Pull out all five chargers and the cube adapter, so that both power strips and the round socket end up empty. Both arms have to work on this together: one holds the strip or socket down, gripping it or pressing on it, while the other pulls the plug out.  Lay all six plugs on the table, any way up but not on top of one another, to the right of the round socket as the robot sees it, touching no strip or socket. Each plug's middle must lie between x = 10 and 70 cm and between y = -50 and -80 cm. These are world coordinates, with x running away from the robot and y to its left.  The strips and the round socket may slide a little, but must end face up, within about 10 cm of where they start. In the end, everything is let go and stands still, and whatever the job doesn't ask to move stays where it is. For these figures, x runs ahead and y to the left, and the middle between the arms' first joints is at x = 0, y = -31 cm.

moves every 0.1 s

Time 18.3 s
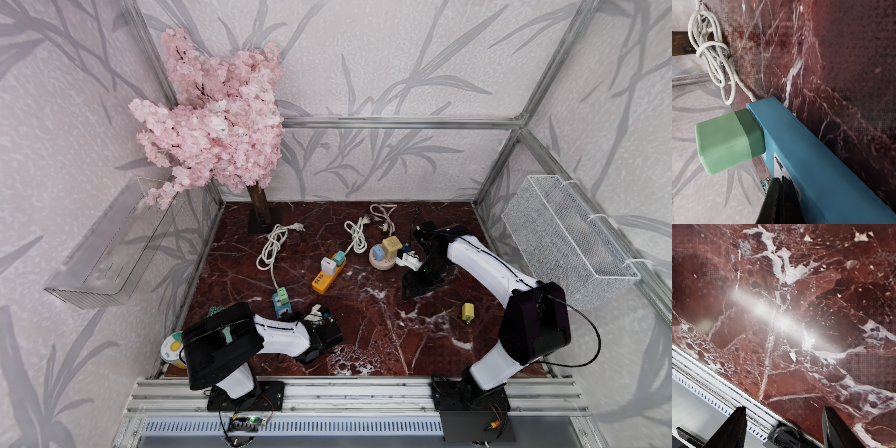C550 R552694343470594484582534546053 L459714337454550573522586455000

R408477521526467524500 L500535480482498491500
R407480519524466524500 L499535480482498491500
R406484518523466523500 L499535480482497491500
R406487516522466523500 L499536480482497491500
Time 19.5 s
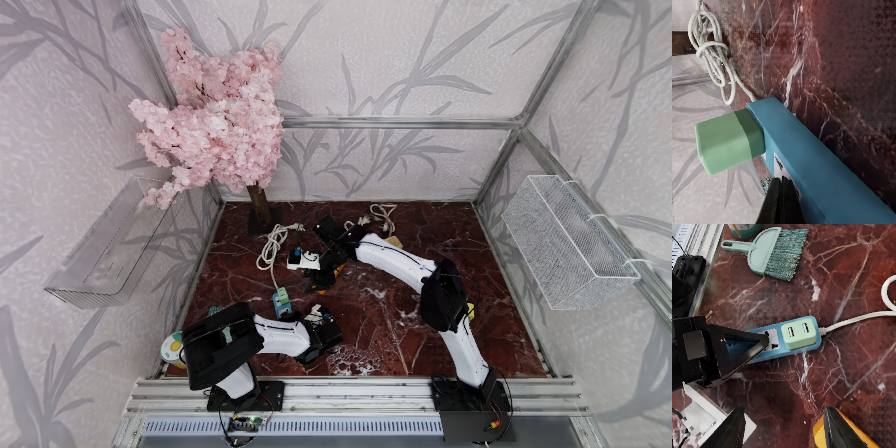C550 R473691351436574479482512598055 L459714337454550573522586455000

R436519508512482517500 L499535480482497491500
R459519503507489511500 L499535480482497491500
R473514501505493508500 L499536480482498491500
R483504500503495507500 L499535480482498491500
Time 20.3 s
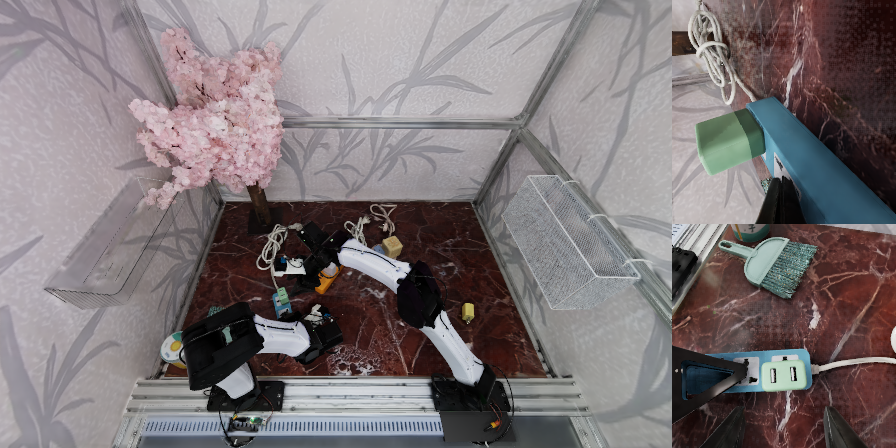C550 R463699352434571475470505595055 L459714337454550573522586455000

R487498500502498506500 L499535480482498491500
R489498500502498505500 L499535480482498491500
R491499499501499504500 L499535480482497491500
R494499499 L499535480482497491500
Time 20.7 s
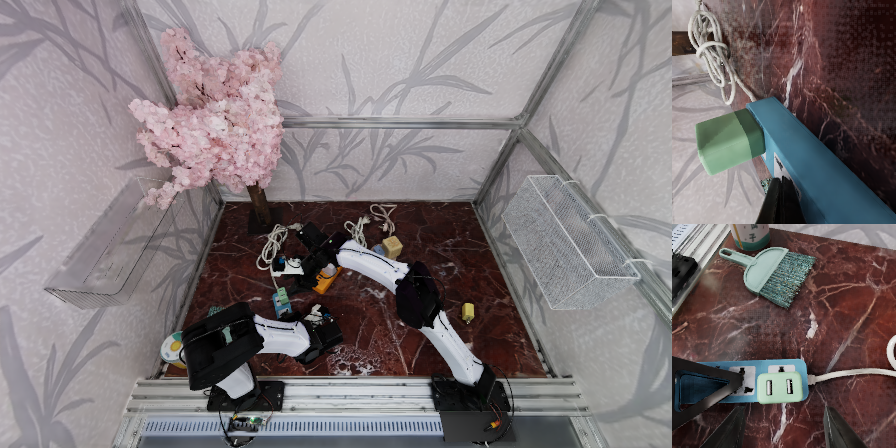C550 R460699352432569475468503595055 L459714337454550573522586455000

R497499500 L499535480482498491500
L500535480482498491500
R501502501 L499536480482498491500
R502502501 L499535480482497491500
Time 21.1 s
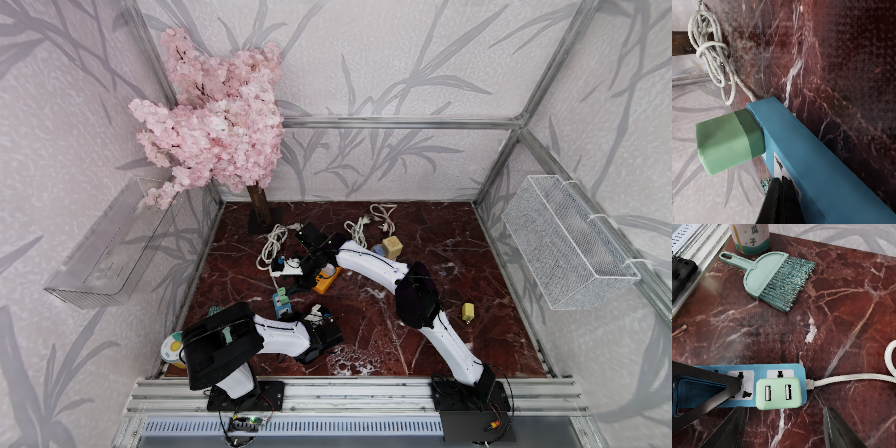C550 R459698352431568475468502595055 L459714337454550573522586455000

R502501500 L499535480482497491500
L499535480482498491500
L499535480482498491500
R494504500501501501500 L499535480482498491500
R486507499502502503500 L499535480482497491500
R484515496502502502500 L499535480482497491500
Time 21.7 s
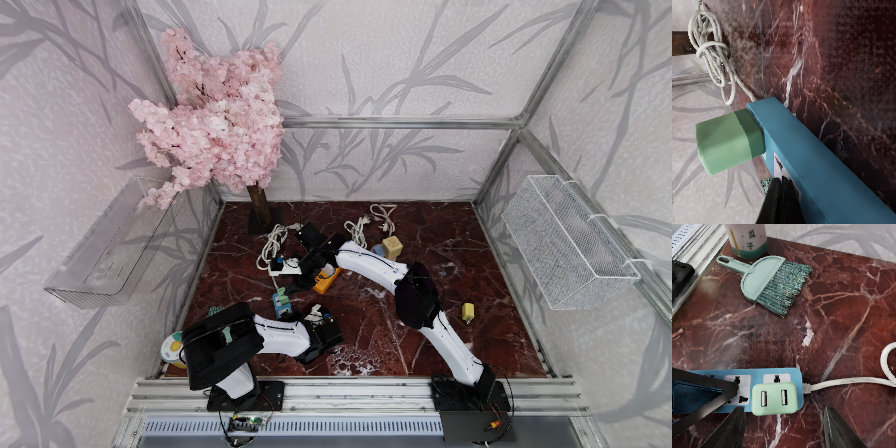C550 R458698352429566476468500595055 L459714337454550573522586455000

R486525493 L499535480482498491500
R491532493501501498500 L499535480482498491500
R495535497500501497500 L499535480482498491500
R498531500500502497500 L499535480482497491500
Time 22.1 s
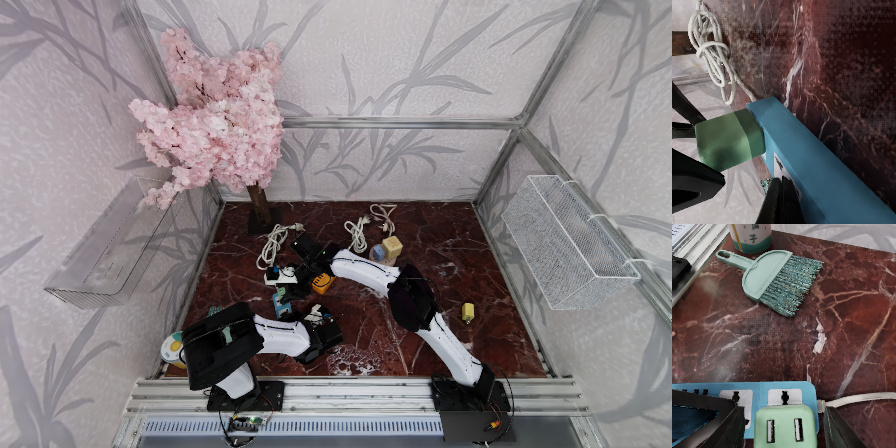C550 R455706349429566474467502595055 L459714337454550573522586455000

R500526501500502497500 L499535480482497491500
R501517500501501497500 L499535480482498491500
R500510501502501498500 L500535480482498491500
R500507501502501498500 L499535480482498491500
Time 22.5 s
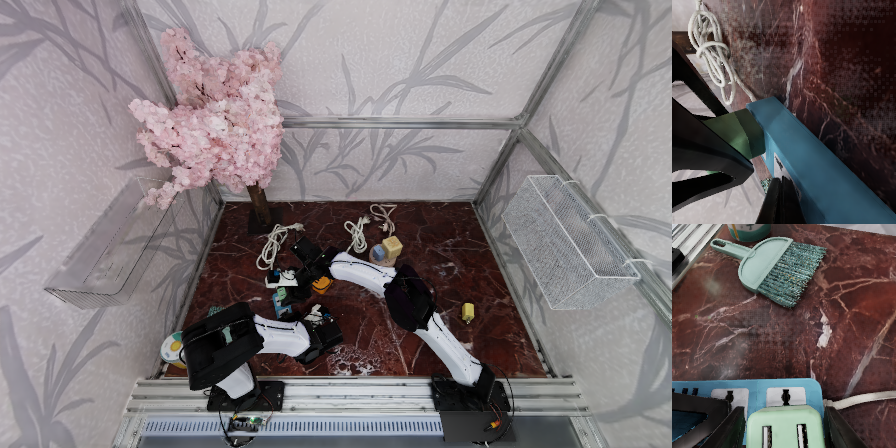C550 R455710348430567474468503595055 L459714337454550573522586455000

R500506501502501498500 L499535480482497491500
R500505501502501498500 L499535480482497491500
R500503501502501498500 L499535480482498491500
R500503501502501498460 L499535480482498491500
R501502501501501499460 L499535480482498491500
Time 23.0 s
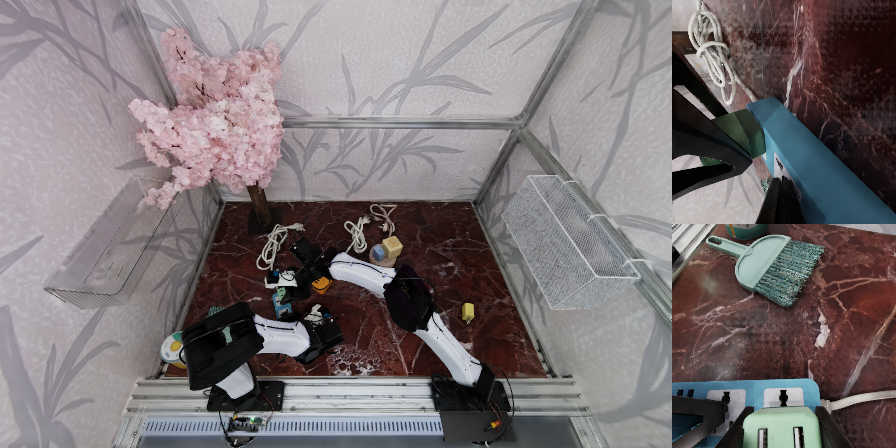C550 R454710349430567475468502595042 L459714337454550573522586455000

R501502500500500499460 L500536480482497491500
R501502500500500499460 L499535480482497491500
R501502500500500499460 L499535480482498491500
R502495499 L499535480482498491500
R502488498499499500490 L499536480482498491500
R501478498500499501490 L499536480482497491500
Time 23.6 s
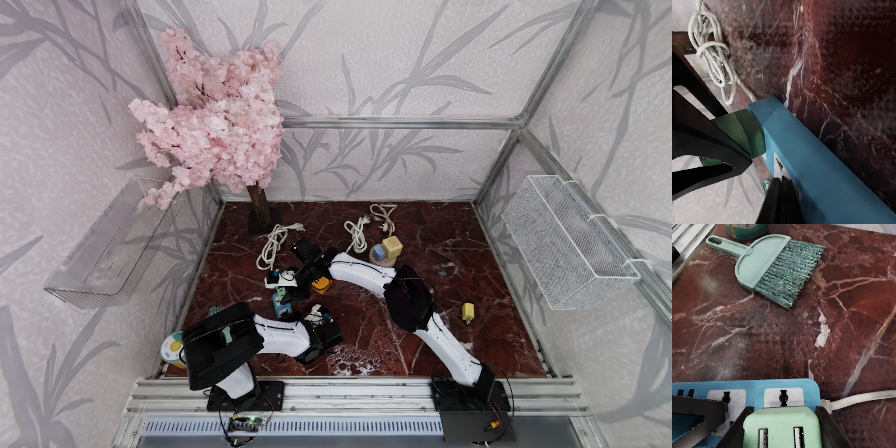C550 R454710349430568476469502595042 L459714337454550573522586455000

R501468499500498503490 L499535480482497491500
R500459499501498505490 L499535480482497491500
R499450499501497507490 L499536480482498491500
R496440500501497509490 L499536480482498492500
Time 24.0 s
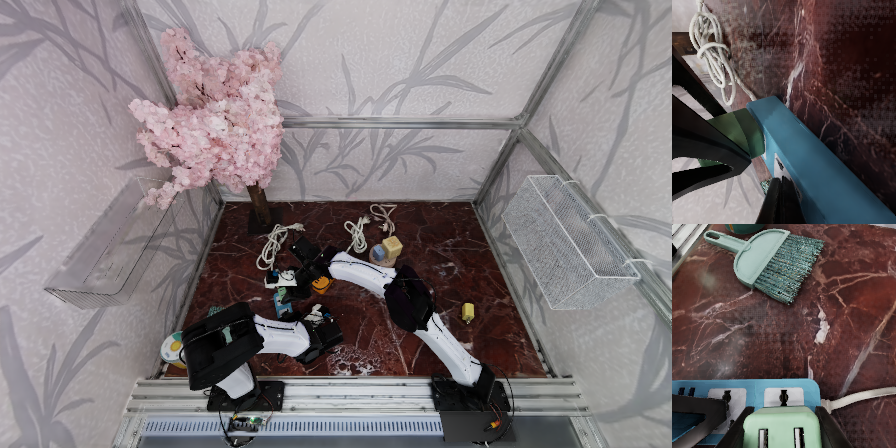C550 R455710349433570477469502595041 L459714337455550574523587456000

R494430501502497512490 L498536479481498492500
R491424502503496515490 L497536479481498492500
R489420503504496517490 L497536479481498493500
R490430503505497516490 L498535479481498492500
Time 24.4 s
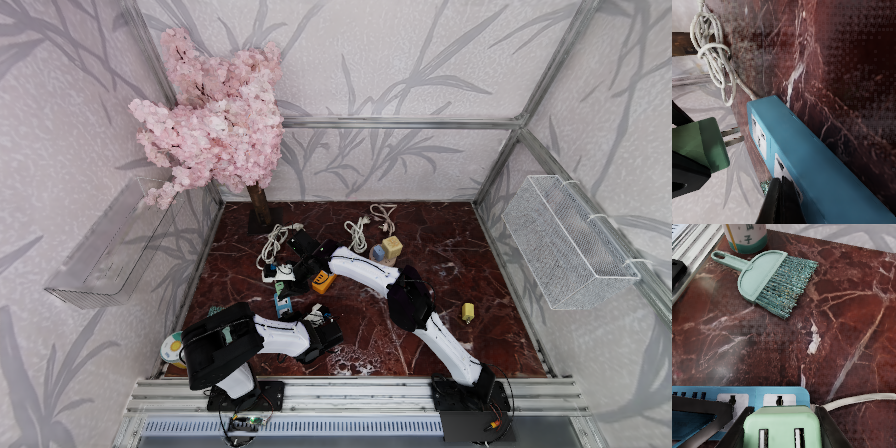C550 R453701350430567476468500595041 L459714337455550574523587456000

R495445500504497512490 L498535479481497492500
R499457499503498509490 L498535479481498492500
R499461499503498508490 L498535479481498492500
R499461500503498508490 L498535479481498493500
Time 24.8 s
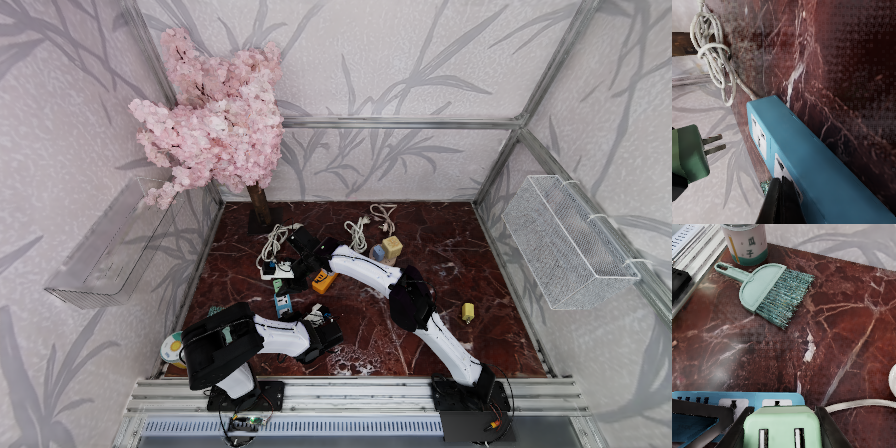C550 R453699350428566476468499595041 L459714337455550574523587456000

R499461500503498508490 L498535479481498492500
R499463500503499508490 L498535479481498492500
R500470500502499506490 L498535479481498492500
R500483500501499504490 L498535479481498492500
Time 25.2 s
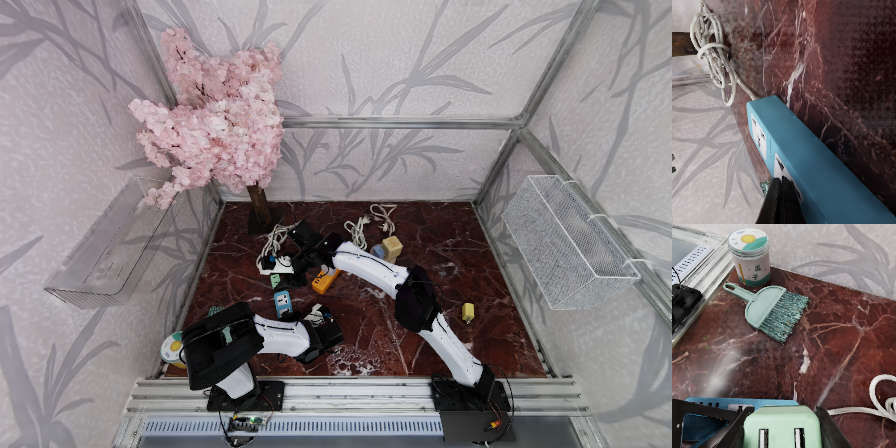C550 R452688349424561476466495594041 L459714337455550574523587456000

L498536479481498492500
R499511501 L498535479481498492500
R500513501 L498535479481498492500
R500513502 L498535479481498492500
R500513502 L498535479481497492500
R500512501 L498535479481498492500
R500512501 L498535479481498493500
R500512501 L498535479481498492500
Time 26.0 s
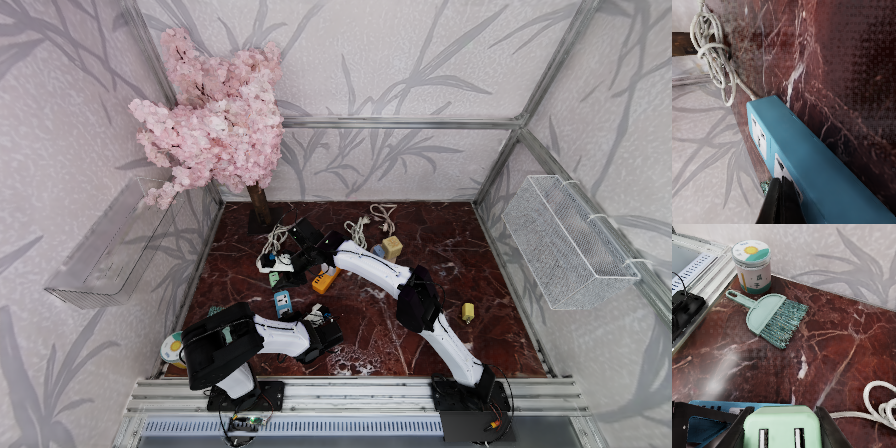C550 R452686349423559476466493594041 L459714337455550574523587456000

R500512501 L498535479481498492500
R500510501 L498536479481498493500
R501507501 L498535479481498492500
R501502500 L498535479481498492500
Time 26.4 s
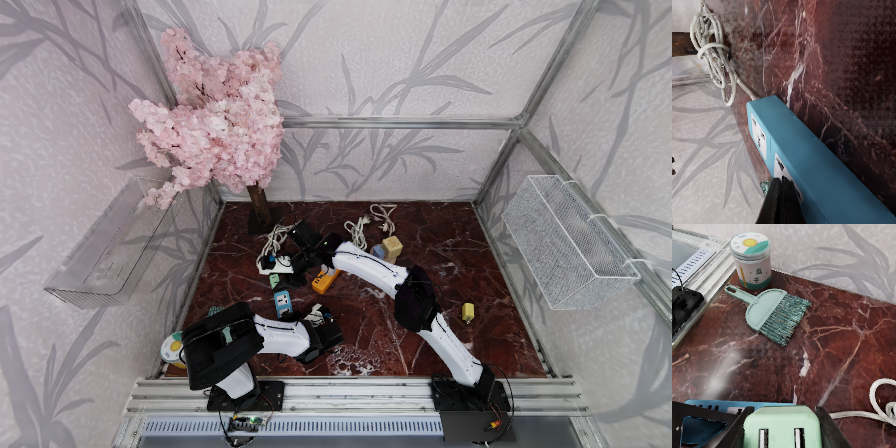C550 R452689349424560475466495594041 L459714337455550574523587456000

L498535479481498492500
L498535479481498492500
R501498500 L498535479481498492500
R500497500 L498535479481498492500
R500497500 L498535479481498492500
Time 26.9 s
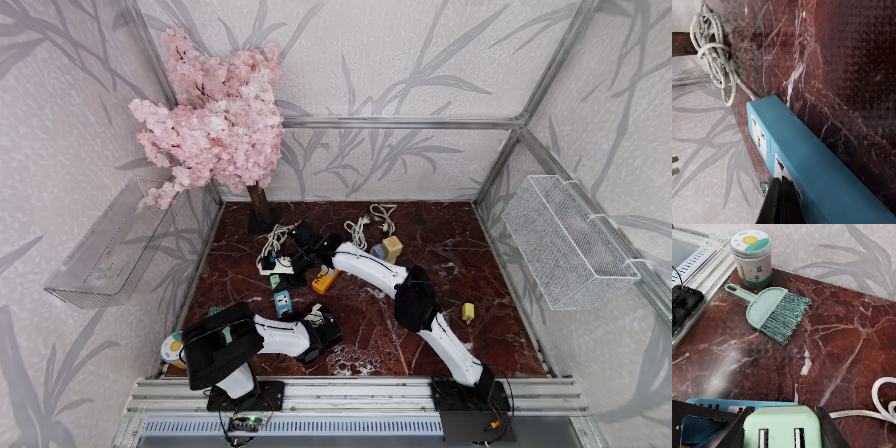C550 R452690349425561475466496594041 L459714337455550574523587456000

R500496501 L498535479481498492500
R500496501 L498535479481498492500
R514495502496509493490 L498536479481498492500
R527494503492517486490 L498535479481498492500
R555489497487524479490 L498531482484498493500
R575475491486529476490 L498526486487498494500
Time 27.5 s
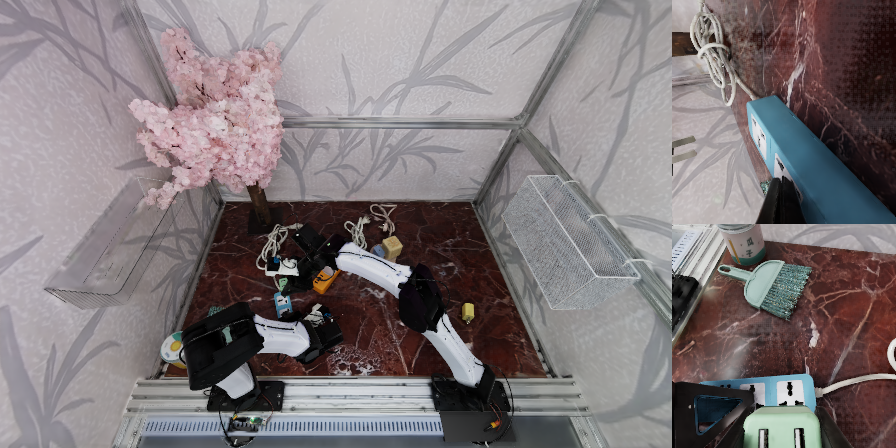C550 R461694348433571479479509597041 L459714337455550574523587456000

R590466486486531476490 L498519491491498495500
R593464485487533476490 L498511495495499497500
R595477483486533475490 L508504504496506499500
R597491482484533472490 L518497512497512501500
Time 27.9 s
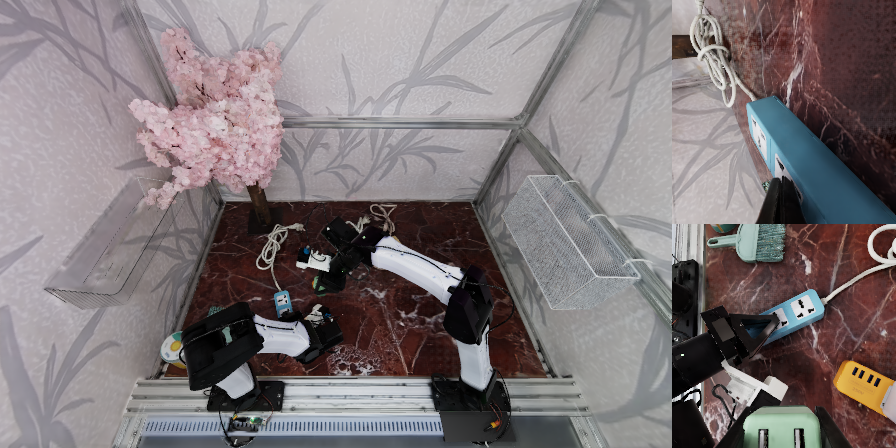C550 R489684344445583489513521597041 L459714337455550574520586454000

R597501481482533471490 L528490519499517496500
R597504480483532471490 L535484523501520491500
R597504480484532472490 L538481525502524488500
R596503479485531472490 L541482526502527488500
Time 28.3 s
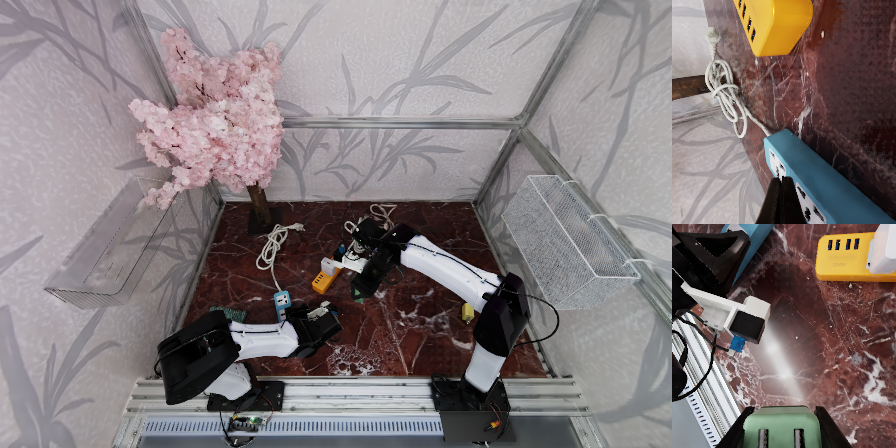C550 R518685341465593489549528583041 L467710343472554580515584449000

R594506482486531473490 L546483526502532487500
R593509482487530473490 L552482527503537486500
R592516484488529474490 L554480528504540485500
R589520487489528474490 L556477528506542484500
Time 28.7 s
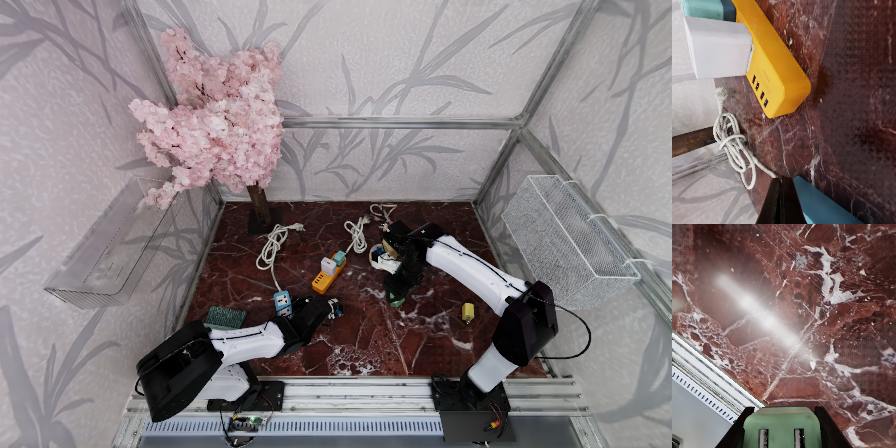C550 R545690339484598486577521560041 L476709350500558581507581442000

R585528491490528476490 L554476529507541484500
R581534494492527478490 L551476529507539484500
R573542492492524480490 L541479532507532486500
R565547492493521483490 L533479535507526487500
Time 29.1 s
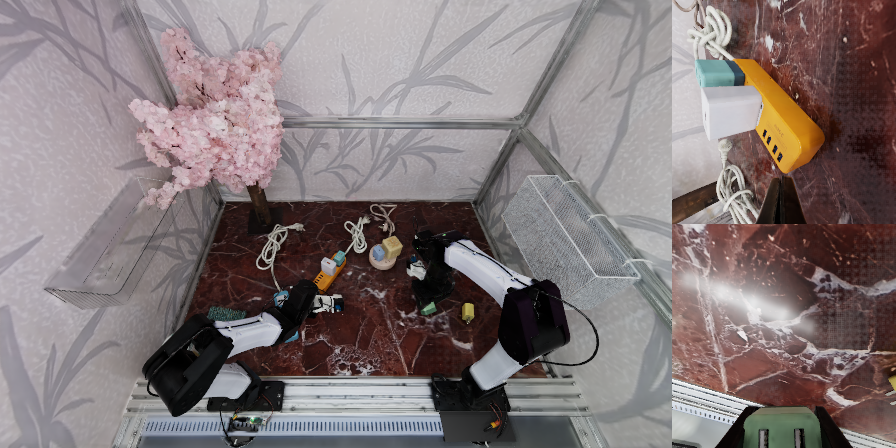C550 R570702338499597478594509532041 L483710358527560575497578438000

R549547489492516487490 L527475533508518488500
R537548487491512489490 L522473528509513489500
R523539486491507492490 L520475518509509491500
R514530485492504494490 L516478512509507492500
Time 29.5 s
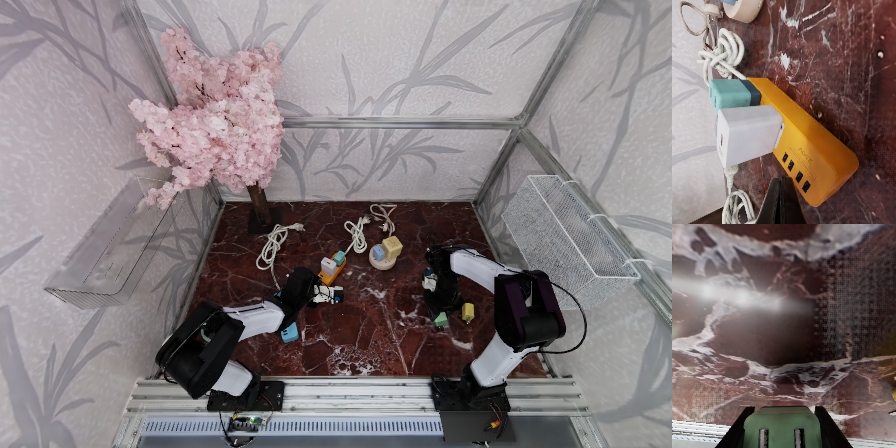C550 R581717334503595469598503519041 L486708365536559572495579439000

R509518487494502495490 L513480509508505493500
R507512487494501496490 L511480509508504493500
R506506488494501496490 L510481509508503493500
R506503489494501496490 L510480509508503493500
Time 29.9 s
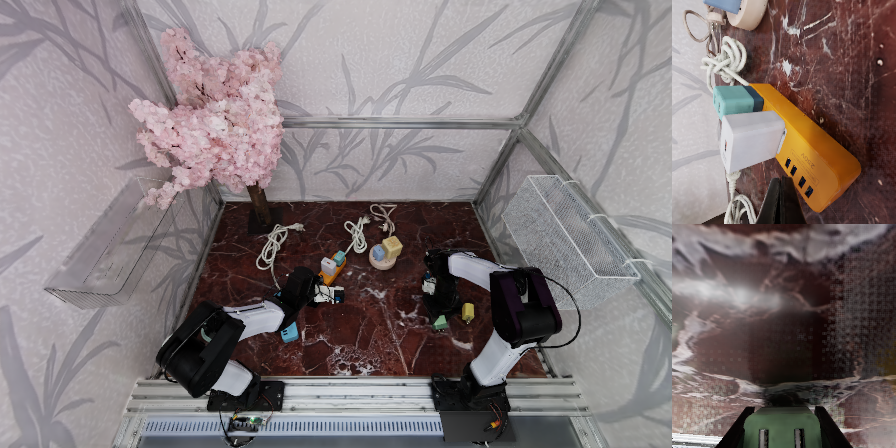C550 R581720334504595468598502518041 L487707365538557572495580440000

R505503489494501496490 L509482508507502494500
R505503489494501496490 L506485507506502495500
R505503489495500496490 L504489506505501497500
R506503489495500497490 L503492504503500498500
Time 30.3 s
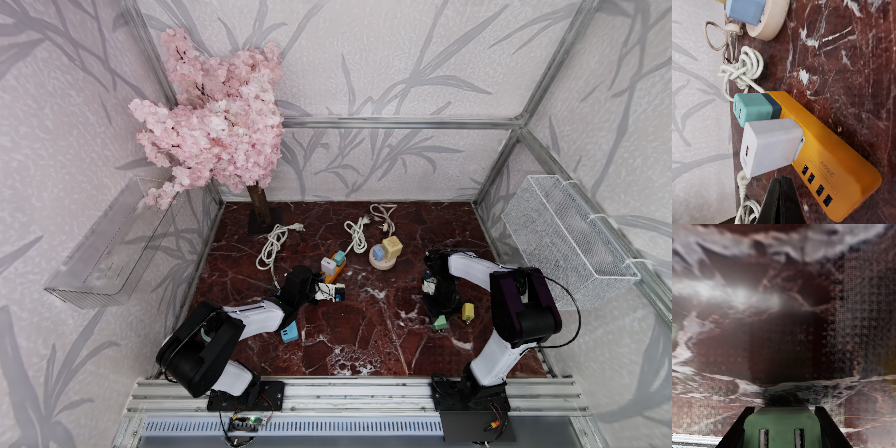C550 R581720334504595468598502518041 L489704366542552574497583444000

R506502489494500497518 L502496502
R505502489495500497518
R505502490495500497516
R503498493497500498500
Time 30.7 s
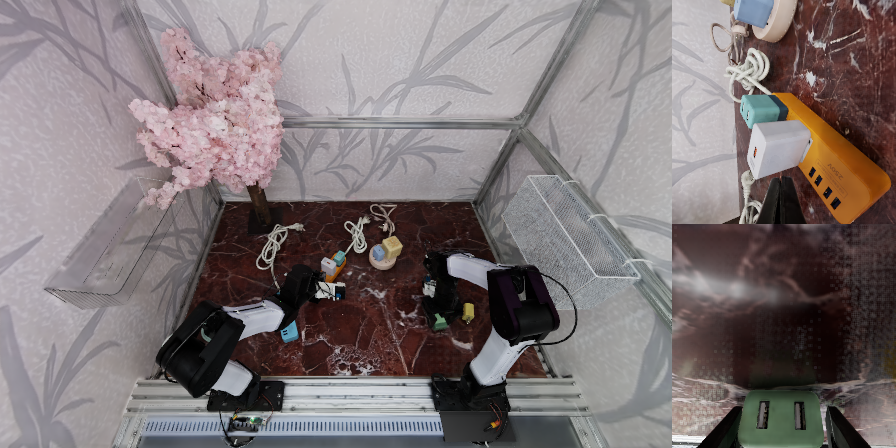C550 R582722332506594465598501518058 L489703367542551575498583445000

R502496497
R501496497
R500496497
R500497498
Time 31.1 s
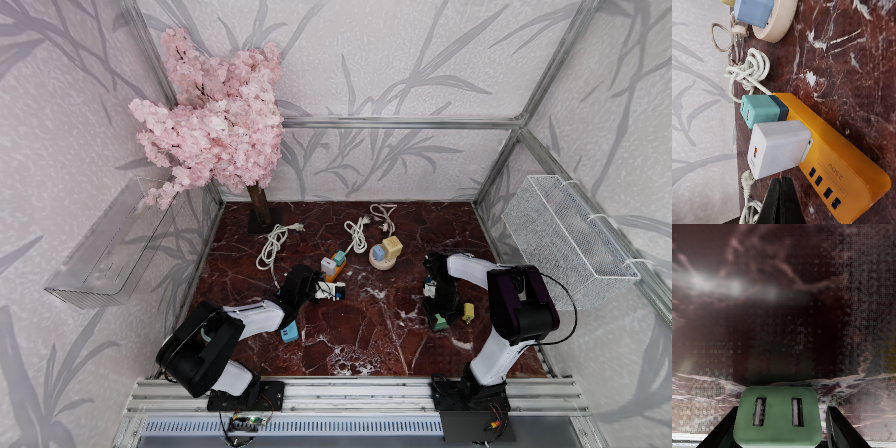C550 R583721331507593464598500518058 L489703367542551575498583445000

R500498500 L498502500
R499498501 L498502500
R499498502 L499502499
R499499502 L499502499
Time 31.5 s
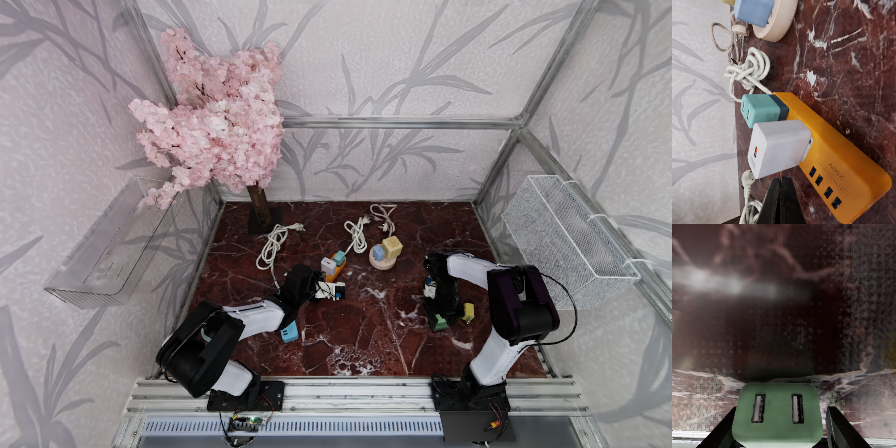C550 R583721330507593463598500518058 L489703367542551575498583445000

R499499503
R499499503
R499499502
hold
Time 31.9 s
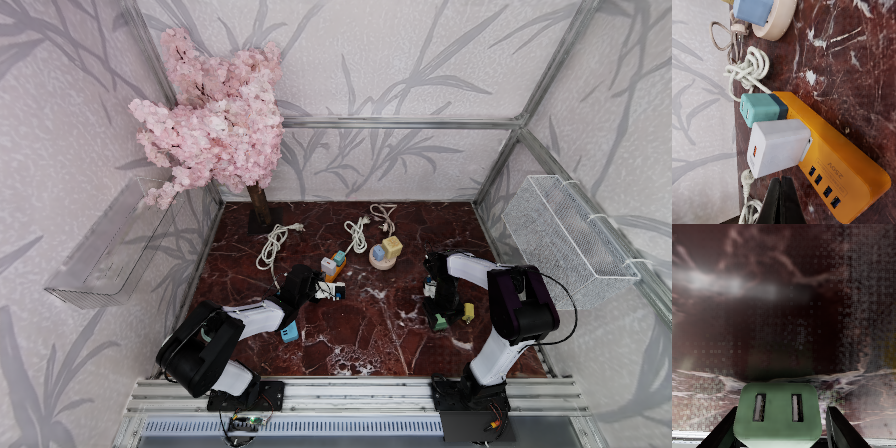C550 R583721331507593463598500518058 L489703367542551575498583444000

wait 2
R498488498498501501500
R496477494496502501500
R484469505500499503500
R473466514505496505500
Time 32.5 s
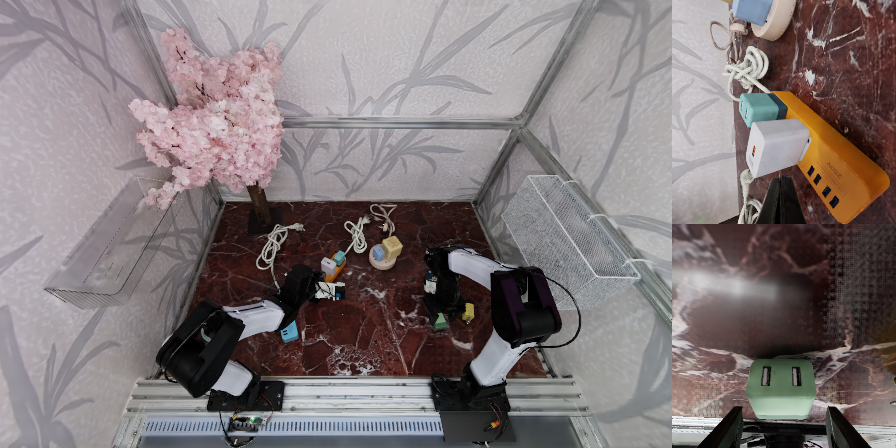C550 R581715333506593464598500518058 L489703367542551575498583444000

R454466524509489508500
R441467528511484510500
R431468531513480511500
R428471533513479511500
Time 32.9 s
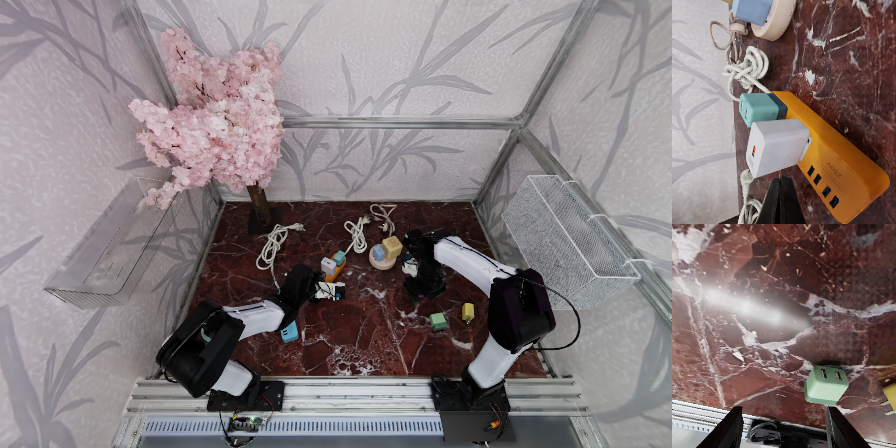C550 R562702344502598482593504537058 L489703367542551575498583444000

R426475534513479511500
R426480535512478510500
R425482536512477511483
R423482537513476511483
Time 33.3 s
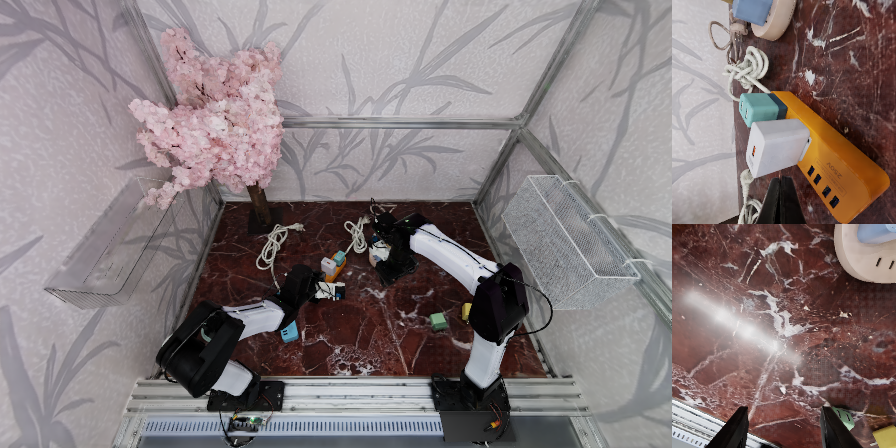C550 R538692357494600498581506558046 L489703367542551575498583444000

R420485539515476512484
R417487541516475512492
R413493545518476514495
R409497549520478515500
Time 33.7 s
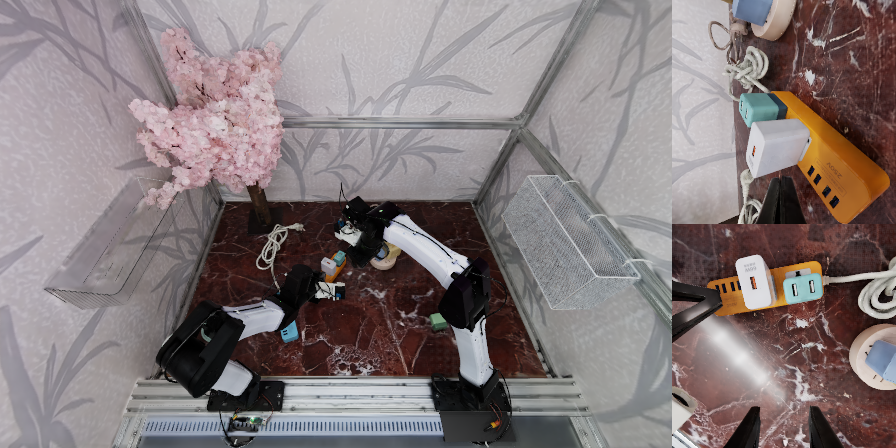C550 R516686368482598511567504574034 L489703367542551575498583444000

R425513539515482513500
R439525530511486509500
R464531515505490505500
R477529509502493503500
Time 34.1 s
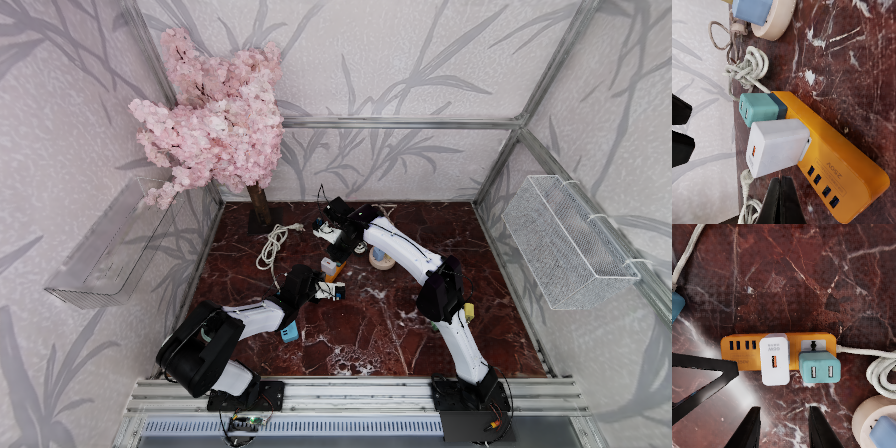C550 R499691376473595518556500583033 L489703367542551575498583444000

R484518506502495503500
R486514505502496503500
R487512505502497503500
R487513504501497502500
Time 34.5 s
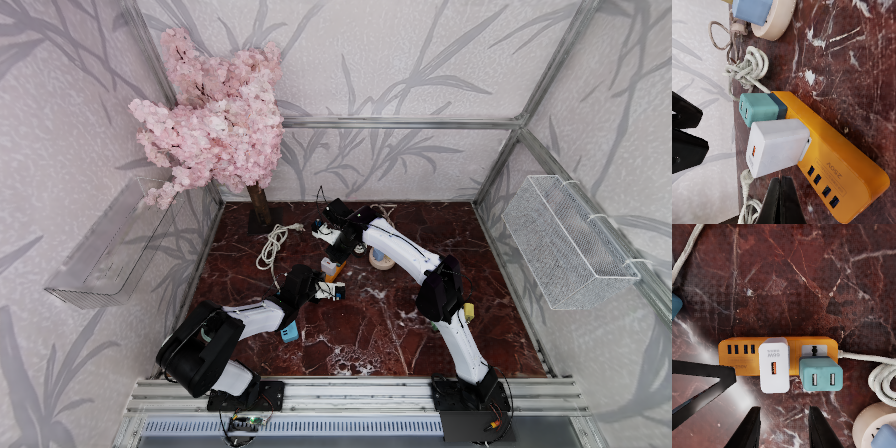C550 R498693377472594518555500583033 L489703367542551575498583444000

R488511503501497502500
R488511504501497502500
R489510503501497502500
R492508502
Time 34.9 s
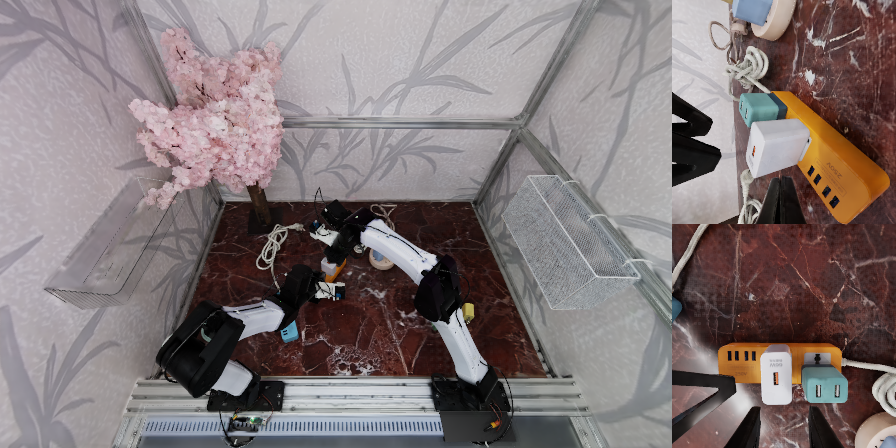C550 R496695377471594518553500585033 L489703367542551575498583444000

R495504501
R498501500
hold
hold
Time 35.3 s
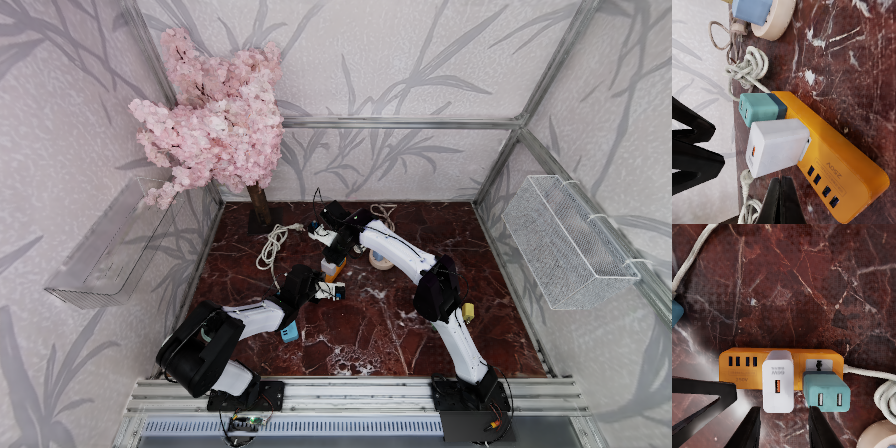C550 R495695378470593519553500585033 L489703367542551575498583444000

R501502500
R501502500
R501502500
hold
hold
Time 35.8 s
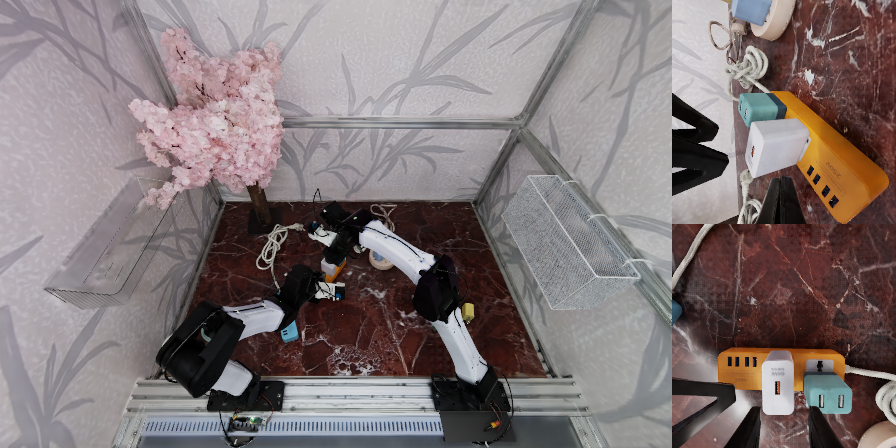C550 R495696378470594518553500585033 L489703367542551575498583444000

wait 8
R494504503502500502500 L504500507504500498500
R486508507503500504500 L508501514507500496500
R484517507503500503500 L507511514505500497500
R483523506503500503500 L506516511504500498500
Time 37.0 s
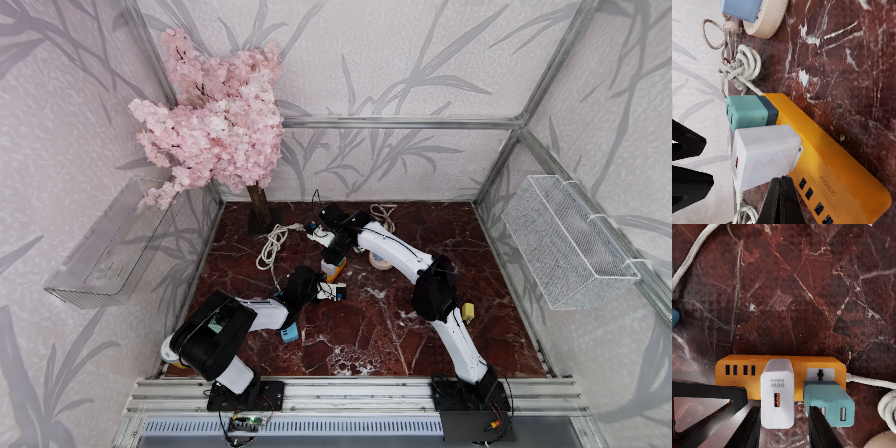C550 R493698379468593520552500585033 L490709369542551575498583444000

R488528502501500501500 L502520503500500500500
R493529501500501500500 L499525498497500502500
R497524501500501500500 L493532488491500505500
R499520501499501500500 L488543479486500509500
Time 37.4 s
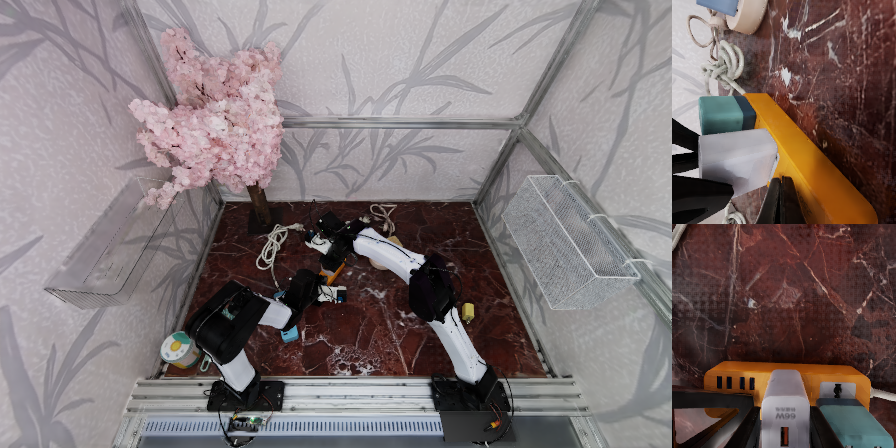C550 R492707377470594517551500586033 L490714369542552575498583444000

R498512502 L479558465478500513500
R497506503 L472574453471500518500
R497503503 L467580447467500520500
R498502502 L463588439463500522500
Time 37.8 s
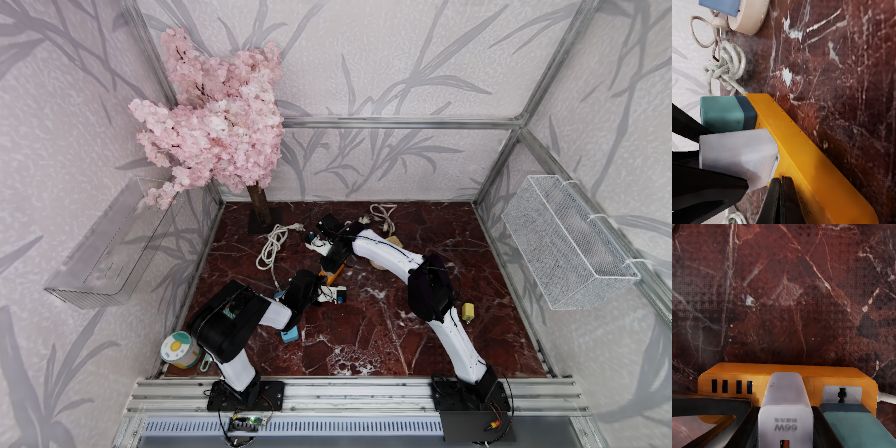C550 R492709377470594517551500586033 L490714369542551575498583444000

R498502502 L463587440463500522500
R498502502 L465585441464500522500
R499501502 L466584441464500522500
R499499501 L465584441464500522500
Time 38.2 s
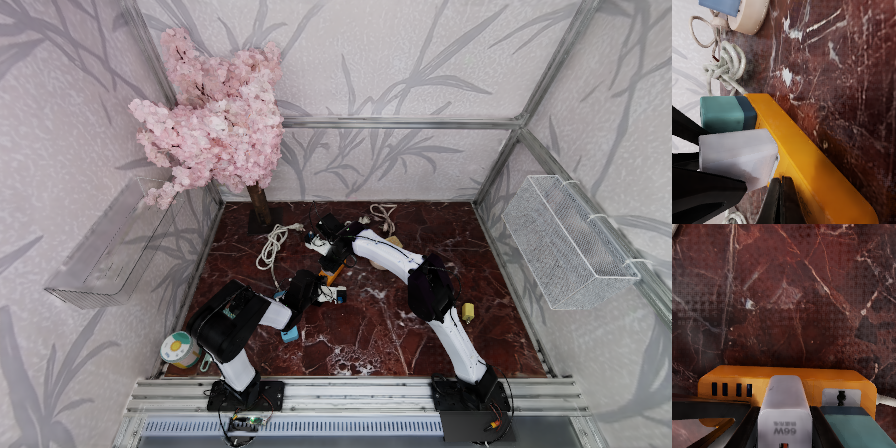C550 R491708378469594518551500586033 L490714369542551575498583444000

R500500501500501500466 L464584442464500522500
R501500500500501500466 L464585442464500522500
R500500499500501500472 L464585442464500522500
R500500499500500500472 L465584441464500522500
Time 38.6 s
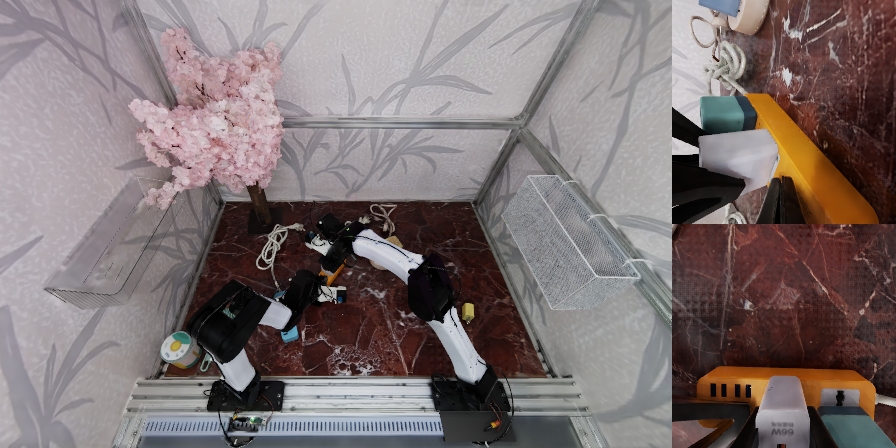C550 R491708378470594518552500585028 L490714369542551575498583444000

R500500500500500500472 L465583441464500522500
R502494497499500499490 L465584441464500522500
R504489495 L464585442464500522500
R504480496 L464585442464500522500
R504471496 L464584442464500522500
R504462496500500500490 L465583442464500522500
R504454496501500501490 L465584441464500522500
R502445498503500504490 L464585441464500522500
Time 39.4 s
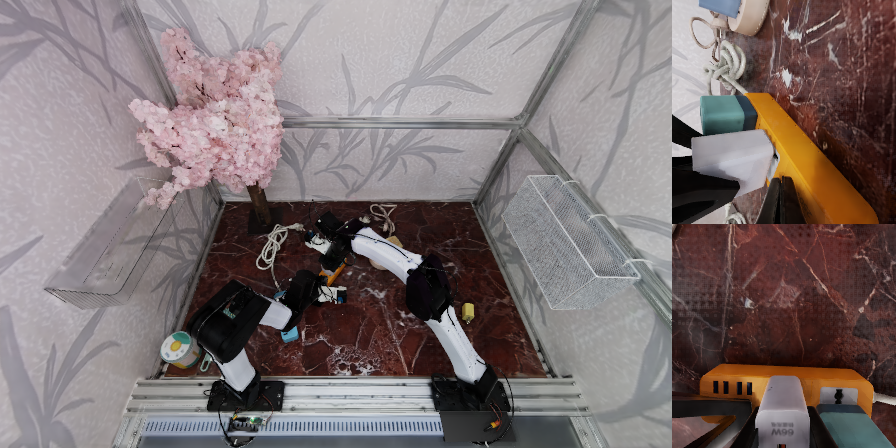C550 R492706378471594517552501585028 L490714369542551575498583444000

R499437500505500506490 L464586441464500522500
R497444502506500507490 L464585442464500522500
R497448504506500507490 L465584441464500522500
R498457503506500506490 L465583442464500522500
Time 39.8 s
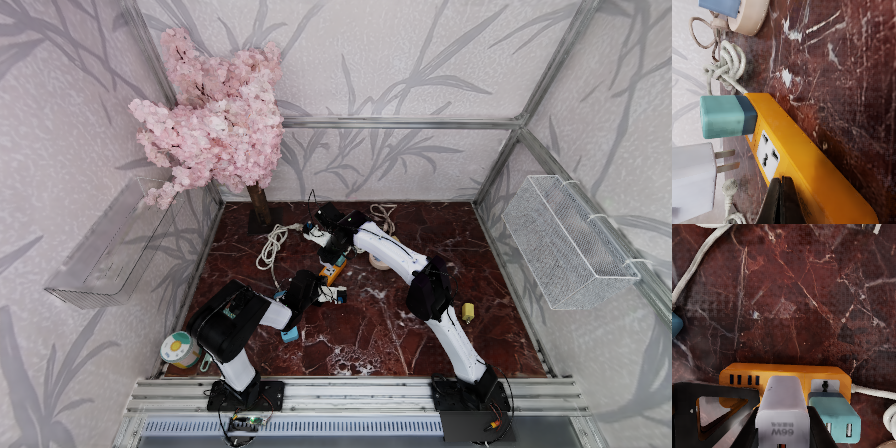C550 R490697379468593520552500585028 L490714369542551575498583444000

R499464501505500505490 L464584442464500522500
R501473500503500503490 L464585442464500522500
R502473500503500503490 L464585441464500522500
R501473500503500503490 L464584441464500522500
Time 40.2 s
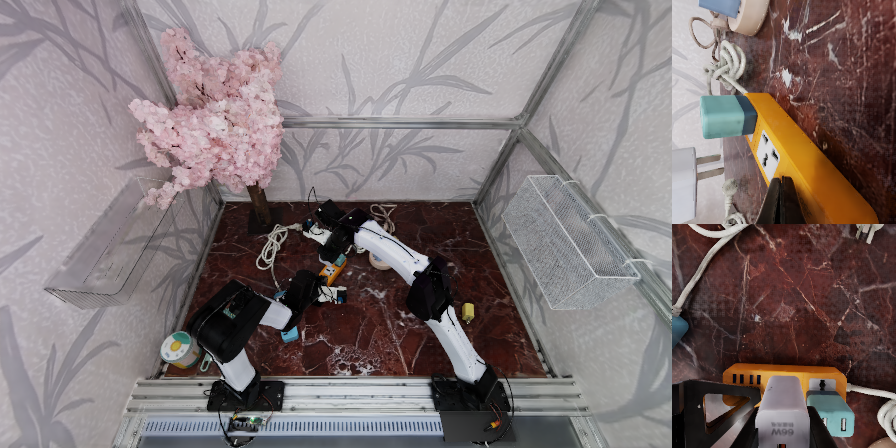C550 R490695379467592520552500585028 L490714369542551575498583444000

R501474500504500503490 L465584442464500522500
R500476501504500503490 L465584441464500522500
R501480500503500503490 L464585441464500522500
R500483501503500503490 L464585441464500522500
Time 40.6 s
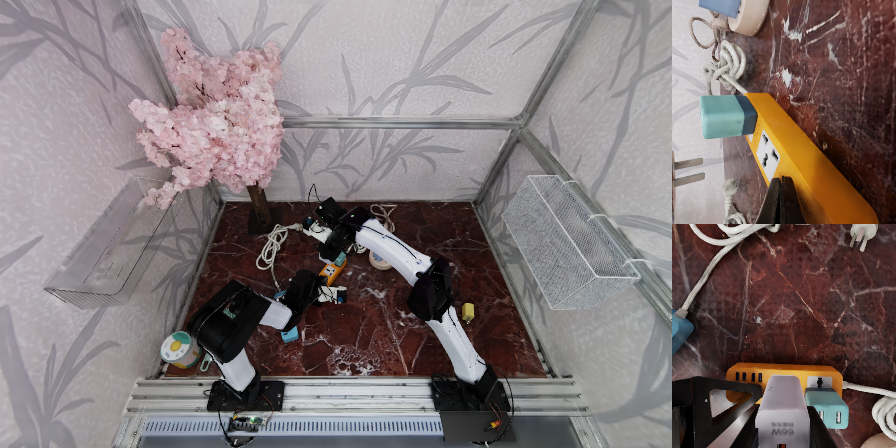C550 R490691379466591521552500585028 L490714369542551575498583444000

R500487501 L464585442464500522500
R500494501 L464584441464500522500
L464584442464500522500
R500505501 L465584441464500522500
